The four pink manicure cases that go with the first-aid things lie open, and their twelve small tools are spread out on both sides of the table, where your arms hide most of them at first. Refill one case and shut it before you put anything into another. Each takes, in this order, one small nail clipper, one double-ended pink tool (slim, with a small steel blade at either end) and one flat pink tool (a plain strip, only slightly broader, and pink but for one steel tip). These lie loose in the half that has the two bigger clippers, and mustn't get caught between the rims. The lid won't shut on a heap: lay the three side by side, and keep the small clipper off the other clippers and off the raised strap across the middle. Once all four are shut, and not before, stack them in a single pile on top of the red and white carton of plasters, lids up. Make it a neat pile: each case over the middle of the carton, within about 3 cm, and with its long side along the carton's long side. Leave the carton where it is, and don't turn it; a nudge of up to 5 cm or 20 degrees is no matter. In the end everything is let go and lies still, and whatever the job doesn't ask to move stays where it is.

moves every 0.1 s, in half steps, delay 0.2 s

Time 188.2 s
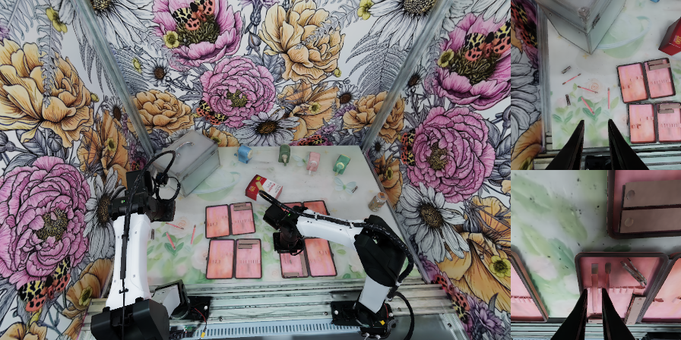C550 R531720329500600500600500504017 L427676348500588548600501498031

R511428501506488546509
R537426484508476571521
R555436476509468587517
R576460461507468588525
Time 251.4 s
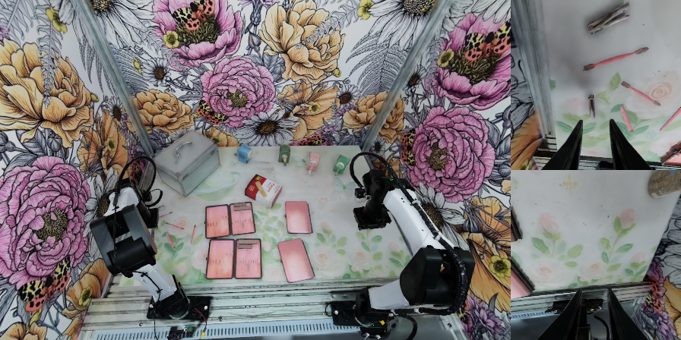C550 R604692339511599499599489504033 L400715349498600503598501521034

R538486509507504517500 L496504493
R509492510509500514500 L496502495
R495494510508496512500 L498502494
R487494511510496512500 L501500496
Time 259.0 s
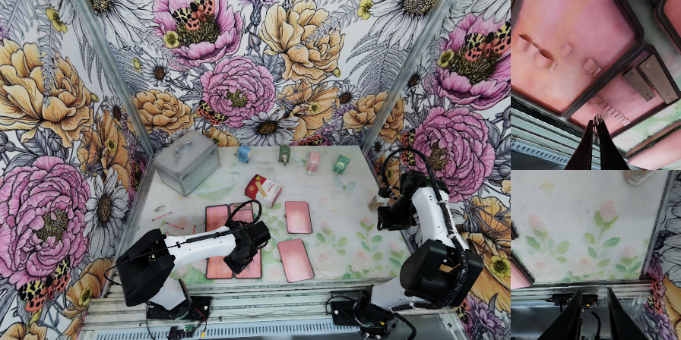C550 R616689338500600500600500497033 L491719316501600503570497571009

L501506489
L506496494
L508494493
L506494494
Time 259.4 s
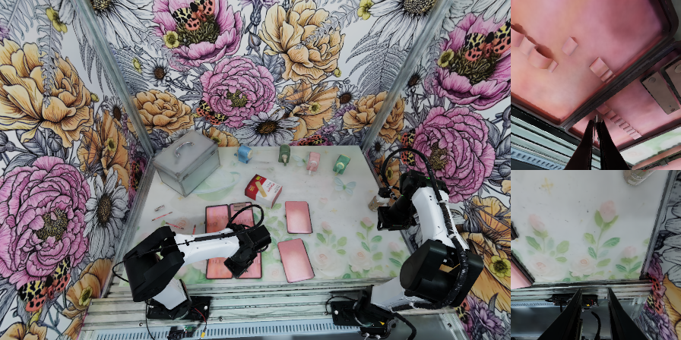C550 R616689338500600500600500497033 L490723314497600501569501573009

L506494494
L506494494
L505494496
L504494499
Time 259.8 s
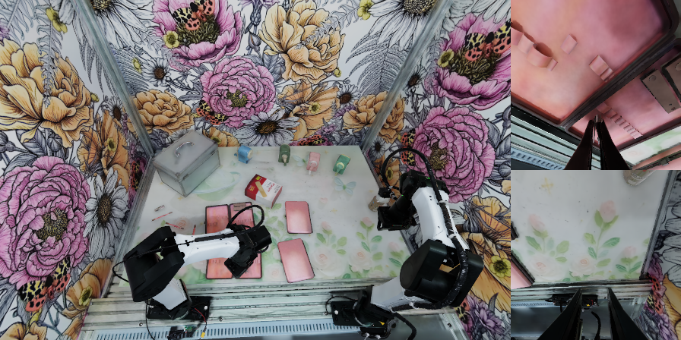C550 R616689338500600500600500497033 L490723314497600501569501572009

L503494501
L502496499
hold
hold
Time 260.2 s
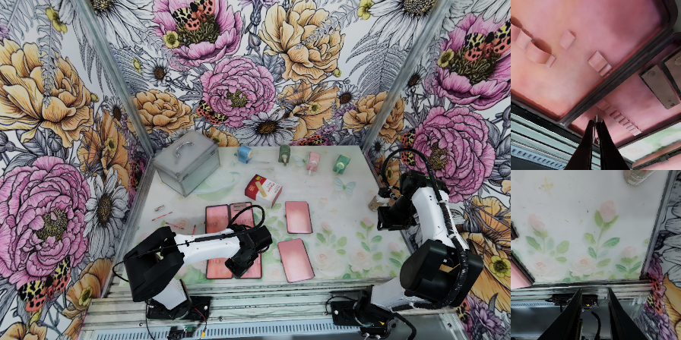C550 R616689338500600500600500497033 L491723314498600500570501572009

hold
hold
hold
L501500502501500497514
L500500500501498497509
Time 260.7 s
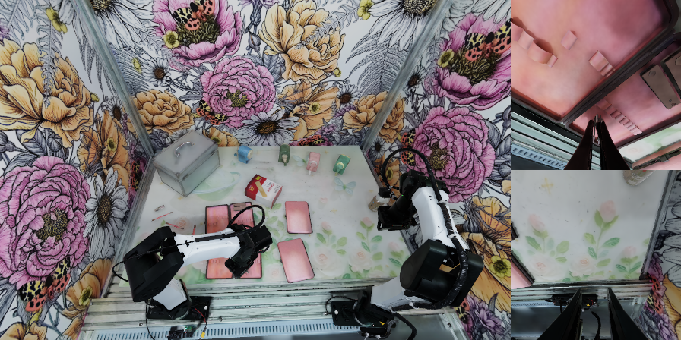C550 R616689338500600500600500497033 L490722314498600500569502572009

L500486500501498497505
L500472500
L470448512498504501500
L442428523499508503500
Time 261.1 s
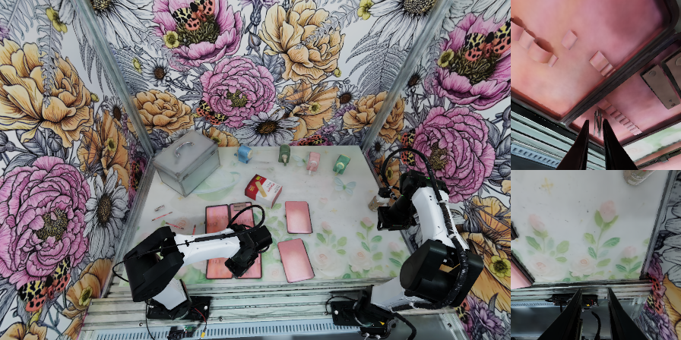C550 R616689338500600500600500497033 L490722314497600500569502572018

L399434545497508503500
L370450560497510505500
L360470576501504504505
L365480585506500500505
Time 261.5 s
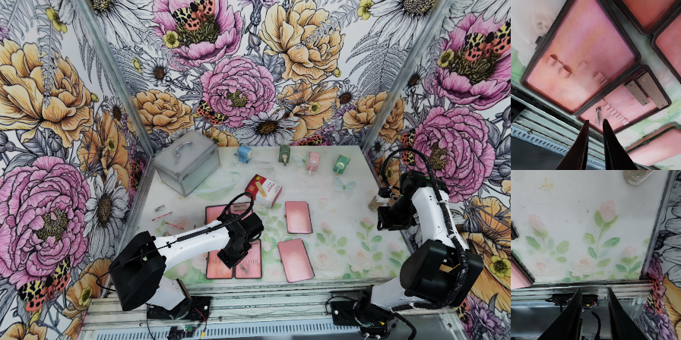C550 R616689338500600500600500497033 L485714318499600500568500573018

L367490590508496499506
L366496595510492499500
L367504597509488501500
L365514597509486501500
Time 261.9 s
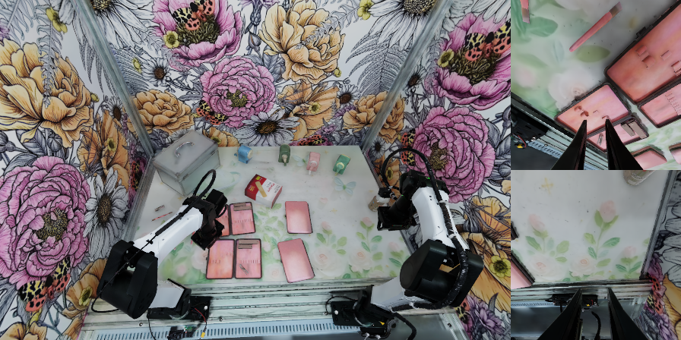C550 R616689338500600500600500497033 L459710334499600501558500581024

L368522588505484503505
L369524584504480501505
L388522571503482501500
L404520562503484501500
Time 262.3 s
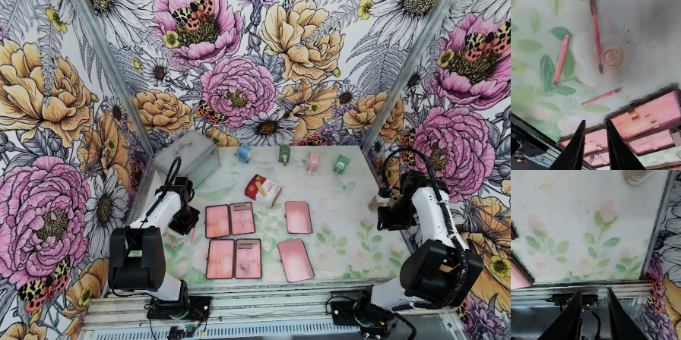C550 R616689338500600500600500497033 L436713346499600499544501590028

L432514545504490501500
L448510535504492501500
L469506522
L482502516
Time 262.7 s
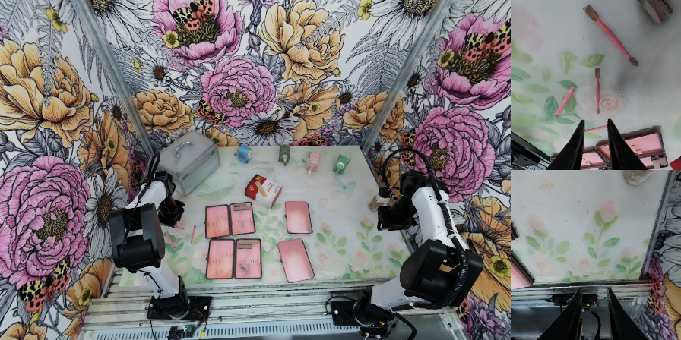C550 R616689338500600500600500497033 L422716354499600498533502594029

L490502509
L492502509
L490502509
L490502509
L492502509
L494502506
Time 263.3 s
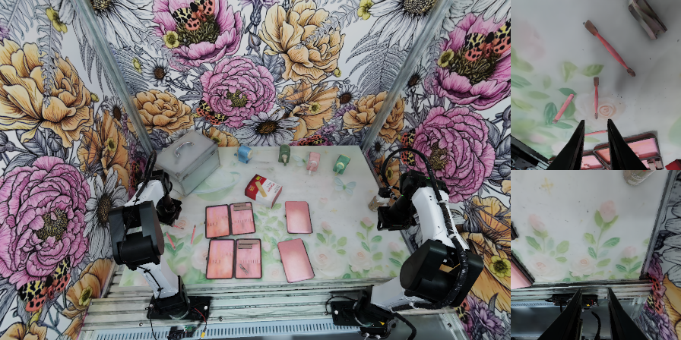C550 R616689338500600500600500497033 L420716356499600498532502595029

L497500505
hold
hold
hold
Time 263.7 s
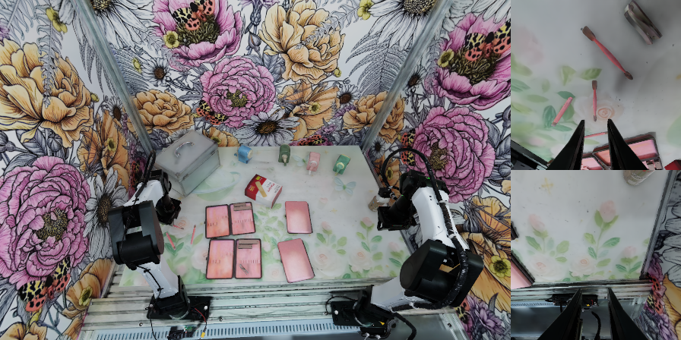C550 R616689338500600500600500497033 L419717357499600500533501595029

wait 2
L497512497
L495526497
L494540495
L496552489
L498550488
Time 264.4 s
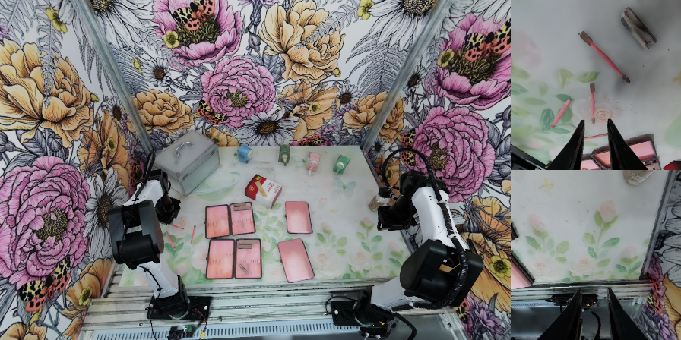C550 R616689338500600500600500497033 L418718358498600501532500595029

L499540492
L501530496
L503526495
L502522493
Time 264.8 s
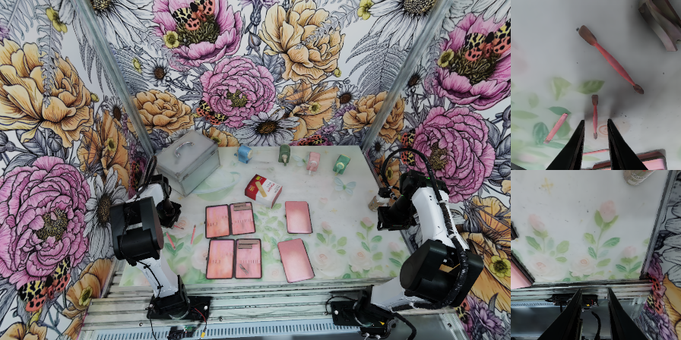C550 R616689338500600500600500497033 L418724357499600500532500595029

L503518491
L505514488496500501495
L505514488496500501495
L503514489498500501492
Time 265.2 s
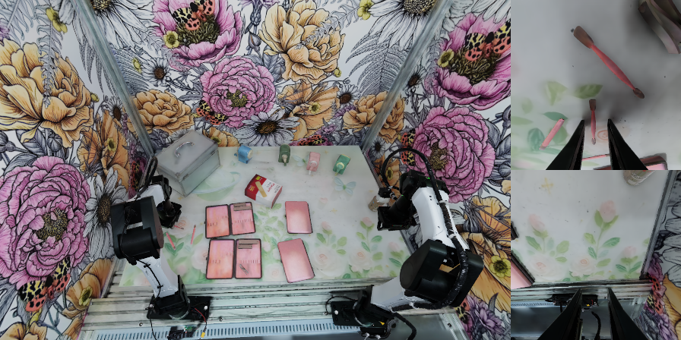C550 R616689338500600500600500497033 L417725357498600501532500595029

L505514490498500501492
L505514490497500499492
L506514492497500499492
L506514494499500498493
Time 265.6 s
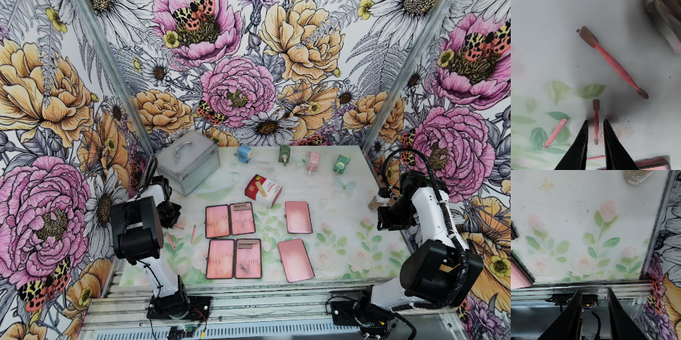C550 R616689338500600500600500497033 L417725356497600500532501595019

L506514494499500498494
L506514494499500498495
L506512494499500498495
L506514494499500498495
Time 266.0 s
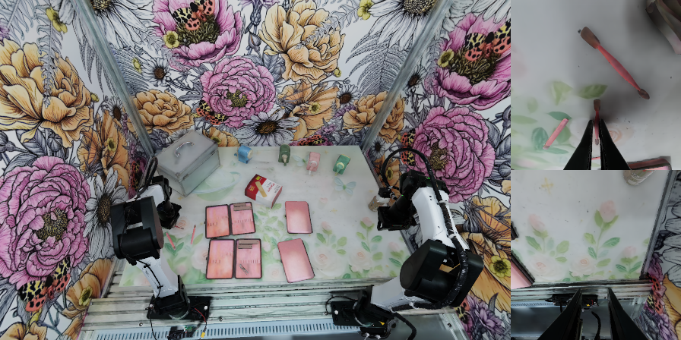C550 R616689338500600500600500497033 L417725356497600499532501595009

L506514494499500498495
L507514496
L507514496
L507512496499500498506
L507510496
L507510496
L505510496
L506510498
L506510498
L505510496
L507510496
L507510496
L507510496
L507492496
L505476496
L510440493497504499500
L517404486497508497500
L564402463497528499500
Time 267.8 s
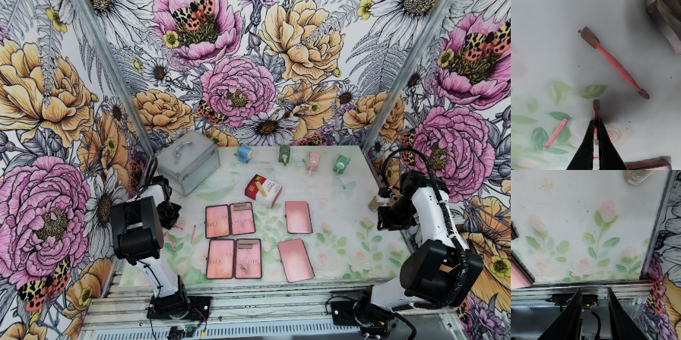C550 R616689338500600500600500497033 L417725356497600499532501595006

L611416433496546499500
L652444410493558498500
L658466404491560499500
L652478412494558500500
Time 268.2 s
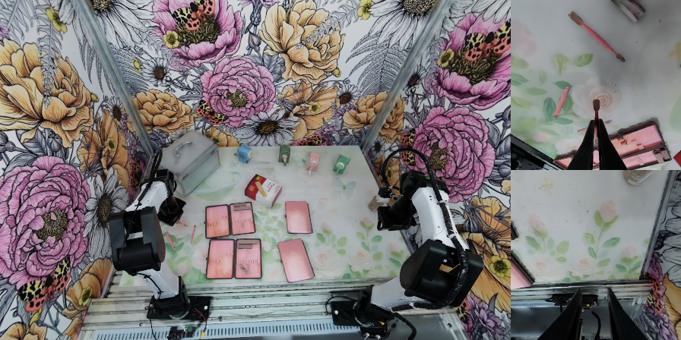C550 R616689338500600500600500497033 L428713354498600502546499589006

L650480425500558500500
L653486428504560499500
L652490429506562498500
L651498427504566499500
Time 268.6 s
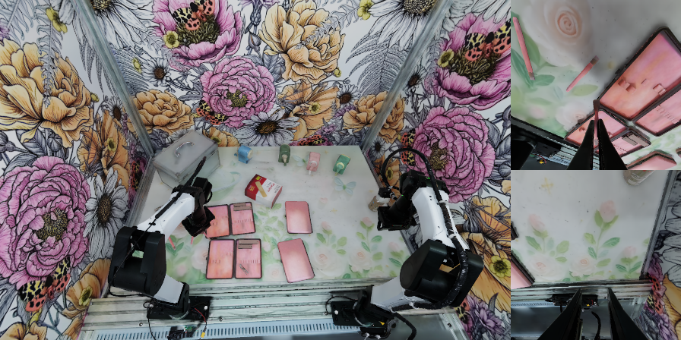C550 R616689338500600500600500497033 L455710343499600501576500565006

L652502429504568499500
L657508440508564493500
L666510454512560490500
L626524468510542491500
